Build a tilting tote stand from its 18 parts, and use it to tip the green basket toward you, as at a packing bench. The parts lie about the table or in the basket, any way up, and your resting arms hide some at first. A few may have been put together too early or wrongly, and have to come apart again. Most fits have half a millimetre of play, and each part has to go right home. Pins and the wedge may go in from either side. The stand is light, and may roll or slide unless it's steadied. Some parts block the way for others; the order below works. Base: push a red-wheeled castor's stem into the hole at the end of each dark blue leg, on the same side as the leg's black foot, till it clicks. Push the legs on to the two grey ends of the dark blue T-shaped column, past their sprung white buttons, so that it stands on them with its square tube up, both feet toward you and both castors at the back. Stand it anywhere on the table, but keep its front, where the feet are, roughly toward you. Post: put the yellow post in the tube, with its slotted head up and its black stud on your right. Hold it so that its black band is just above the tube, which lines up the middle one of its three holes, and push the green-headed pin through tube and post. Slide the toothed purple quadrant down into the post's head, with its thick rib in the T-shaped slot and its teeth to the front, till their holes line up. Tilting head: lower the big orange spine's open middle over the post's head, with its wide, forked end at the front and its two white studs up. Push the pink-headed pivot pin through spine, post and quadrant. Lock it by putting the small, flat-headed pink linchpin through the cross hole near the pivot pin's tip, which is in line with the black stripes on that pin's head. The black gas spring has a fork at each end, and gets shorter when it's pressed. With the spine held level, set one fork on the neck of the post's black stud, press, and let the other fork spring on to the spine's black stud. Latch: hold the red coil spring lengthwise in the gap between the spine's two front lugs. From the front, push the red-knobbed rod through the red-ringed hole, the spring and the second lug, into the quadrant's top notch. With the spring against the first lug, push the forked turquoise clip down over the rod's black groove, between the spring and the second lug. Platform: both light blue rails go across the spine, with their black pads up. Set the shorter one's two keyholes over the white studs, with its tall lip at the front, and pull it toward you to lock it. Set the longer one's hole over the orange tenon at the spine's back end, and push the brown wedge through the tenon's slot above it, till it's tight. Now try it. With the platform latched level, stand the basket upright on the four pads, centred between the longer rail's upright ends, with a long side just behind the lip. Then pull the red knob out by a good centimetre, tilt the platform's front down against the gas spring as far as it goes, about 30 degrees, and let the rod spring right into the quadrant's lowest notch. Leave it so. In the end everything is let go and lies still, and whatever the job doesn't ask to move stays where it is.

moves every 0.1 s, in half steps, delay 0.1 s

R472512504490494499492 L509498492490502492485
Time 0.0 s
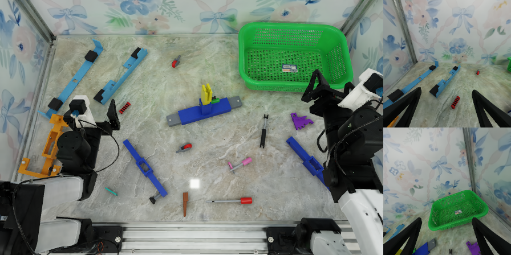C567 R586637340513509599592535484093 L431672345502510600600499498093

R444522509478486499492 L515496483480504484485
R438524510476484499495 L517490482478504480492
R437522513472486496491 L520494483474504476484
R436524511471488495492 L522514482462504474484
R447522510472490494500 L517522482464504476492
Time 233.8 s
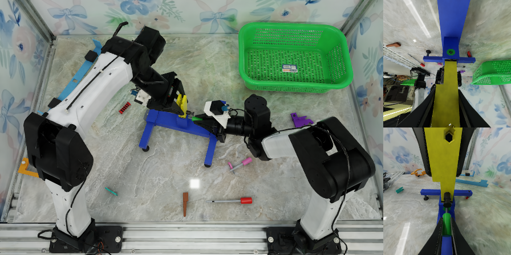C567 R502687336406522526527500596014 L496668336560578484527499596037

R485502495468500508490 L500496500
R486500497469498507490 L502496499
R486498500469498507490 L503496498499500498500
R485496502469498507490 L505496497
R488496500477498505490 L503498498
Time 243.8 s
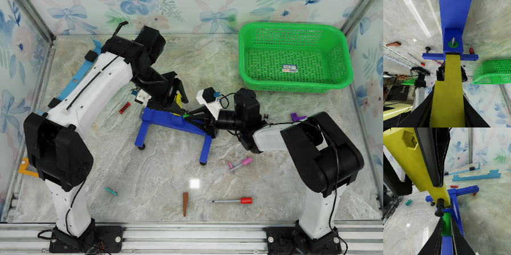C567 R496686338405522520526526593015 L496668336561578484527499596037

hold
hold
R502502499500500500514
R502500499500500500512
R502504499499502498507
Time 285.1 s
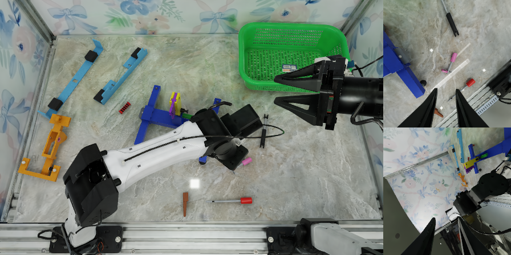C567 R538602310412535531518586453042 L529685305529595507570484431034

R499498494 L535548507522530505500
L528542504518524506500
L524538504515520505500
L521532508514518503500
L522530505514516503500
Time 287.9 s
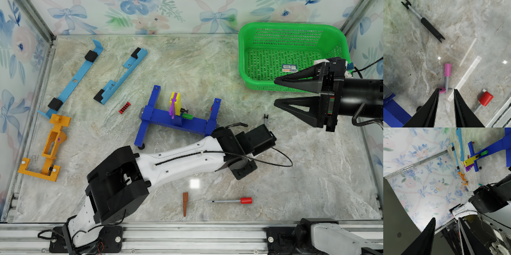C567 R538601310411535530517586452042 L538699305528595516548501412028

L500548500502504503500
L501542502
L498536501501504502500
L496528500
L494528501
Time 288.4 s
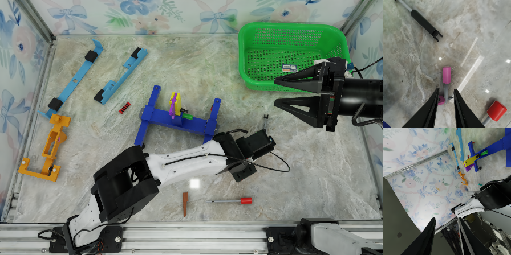C567 R538601310411535530517586452042 L539705305528594517546502411028

L495528503
L493532504
L492534505500498504500
L492530505
L490522504
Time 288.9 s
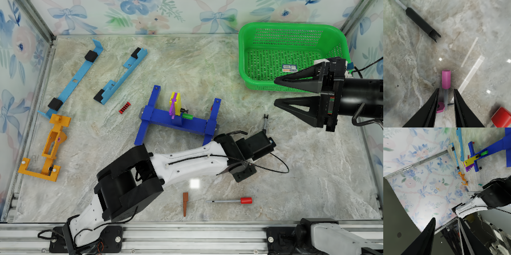C567 R538601310411535530517586452042 L540708306529594518545503411028

L489520502
L488516500
L488516500
L488518500
L489516497
L492512498
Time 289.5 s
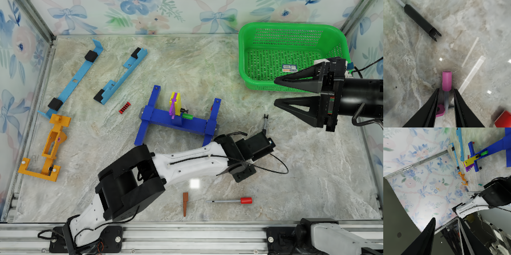C567 R538601310411535530517586452042 L540710306528594518545504411028

L494504499
hold
hold
L499502498498500501472
L499500498498500501472
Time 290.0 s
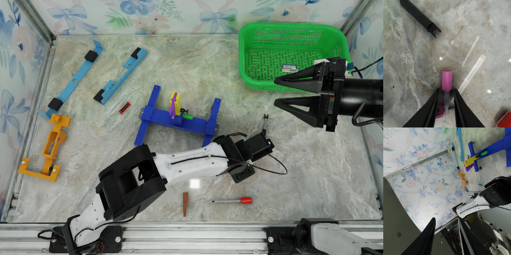C567 R538601310411535530517586452042 L540710306527595518545504411019

L499500498498500501491
L499500498498500501494
L499500498498500501494
L499500498498500501494
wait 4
L499472498
L497442499
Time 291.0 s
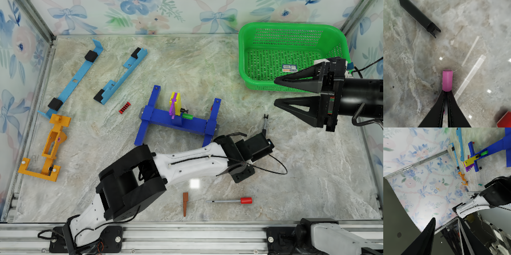C567 R538601310411535530517586452042 L539710305526595517545504411007

L493416500502502496494
L491392501507506489494
L491396501509506487494
L487382501514510482494
L477384500516514480494
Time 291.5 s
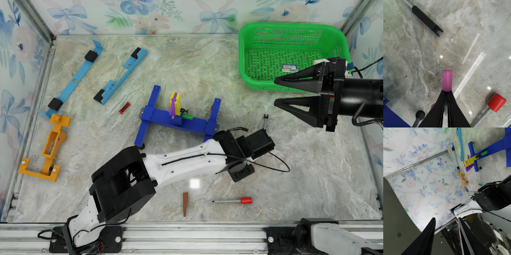C567 R538601310411535530517586452042 L537701304525595517544504410007

L468392499516516480494
L469386500518518479494
L471384502521518477494
L472388501521518477494
L471388499521518477494
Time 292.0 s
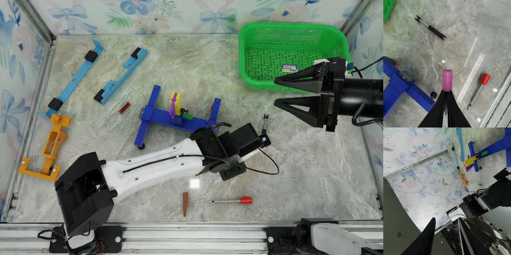C567 R538601310411535530517586452042 L530685303533592521536508407007

L471388499523518476494
L471392499522518479494
L470390497522518479494
L467390497524518478494
L464398494523518481494
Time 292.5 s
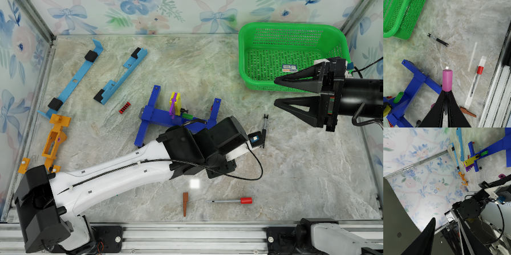C567 R538601310411535530517586452042 L524669303543586527527516405007

L461396494524518482494
L464394494524518482494
L465400493523516483494
L462396493524516482494
L461392491526516481494
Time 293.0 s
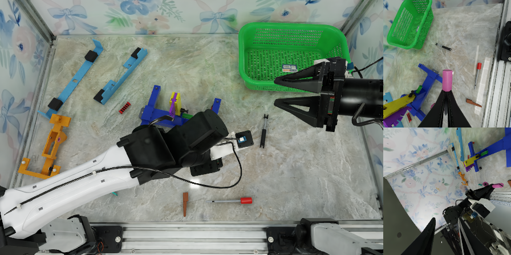C567 R538601310411535530517586452042 L516653301552579532519526405007

L462390493526516481494
R486520490490496504500 L462382493528516480494
R470538479480492506500 L462378493529516479494
R462552474472490508500 L464382492529516479494
R456558471466488510500 L474408493522512482494
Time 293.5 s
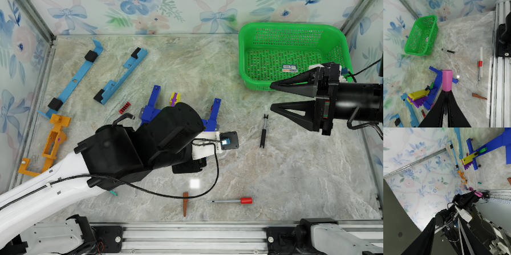C567 R535606306409535524518583447042 L509638300559572537513537408007

R454562472463488509500 L487432494515508483494
R462552477468490508500 L495454496510506486494
R461544479469490507500 L499460498509504487494
R465536482473492505500 L499460498508502486494
R464536480473492505500 L499460498508502486494
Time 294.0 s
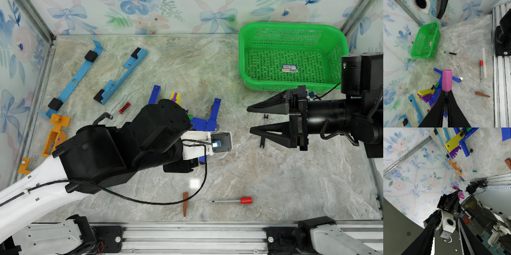C567 R527616301407535510520572433042 L507634300560570538510540409007

R469532484477494505500 L500460500508502486494
R475526487479496504500 L503466501507502489494
R479520492486498504500 L504476502505500492494
R481516496489500502500 L507488503
R482516497494500501500 L504496502
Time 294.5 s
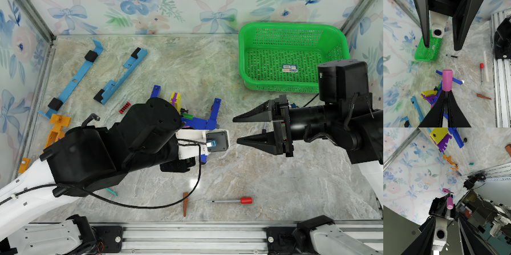C567 R522621299406534503521565427042 L507630300564566539512542410007

R481512500
R481514500
R481516500493502500500
R488514500493502500500
R494510501
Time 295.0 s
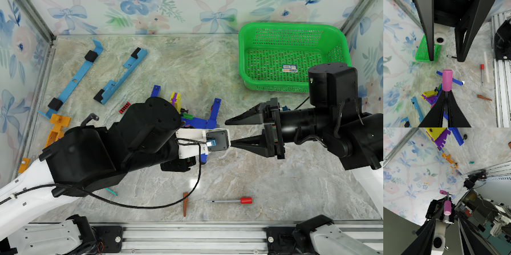C567 R519622298406534502521565427042 L507629300565565540512543410007

R498508501 L500504500
R498510501 L500504500
R497510499 L500504500
R499510498 L501504502
R499510498 L501504502
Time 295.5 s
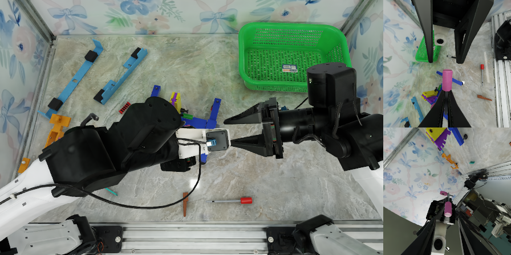C567 R518622299406534503521564426042 L507629300565565540512543410007

R499506498 L501504502
L500504500
hold
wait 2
R489504497498502497500
R480506498496504493500
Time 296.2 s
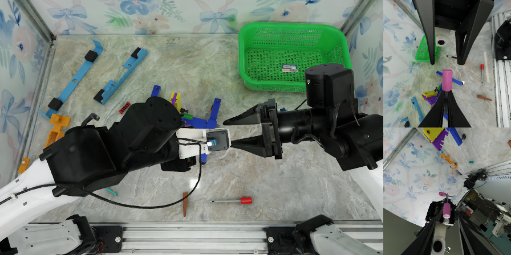C567 R518623299406534502521563425042 L507629300565565540512543410007

R478504499494506494500
R483504506497508495491
R485504510499508498491
R486506508500506500495
R486504508500504500493
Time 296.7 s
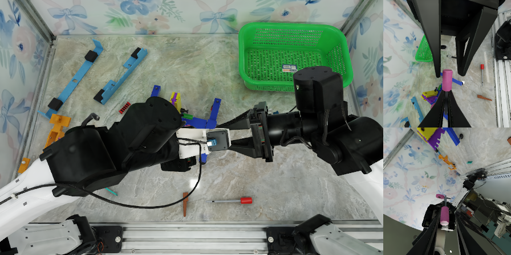C567 R514625297407537502522560423033 L507629300565565540512543410007

R485502510503502501493
R484500508
R489502509
R494502509
R496502509
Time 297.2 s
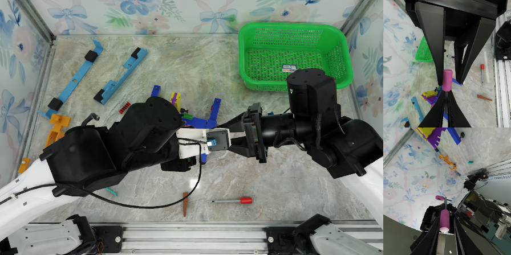C567 R511625297407537503522561424026 L507629300565565540512543410007

R498504508
R497504507
R499504506
R499504506
R498504504
